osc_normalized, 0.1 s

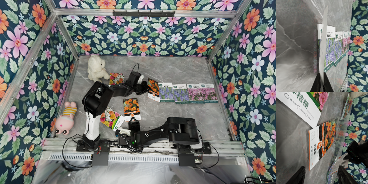R 139 67 52, 85 13 -51, 50 9 86, 56. L 378 -42 70, 28 -77 -57, 0 -59 81, 5. Camera -150 37 948, 50 0 -87, 2 -100 0

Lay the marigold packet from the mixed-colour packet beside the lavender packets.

[0.000, 0.002, 0.000, 0.007, 0.004, -0.003, -0.20, -0.002, 0.019, -0.049, 0.000, 0.000, 0.000, 0.48]
